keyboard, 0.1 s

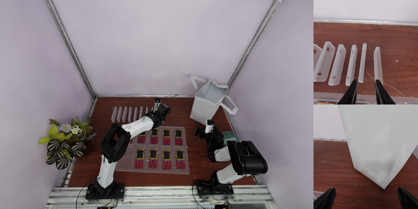R 350 795 497, -4 23 97, 100 -3 5, 94. L 31 766 575, 3 62 78, 100 -5 0, 27. Camera 903, 2 76 65, 100 -3 0

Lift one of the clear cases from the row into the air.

L> d10 w3 k1 x1
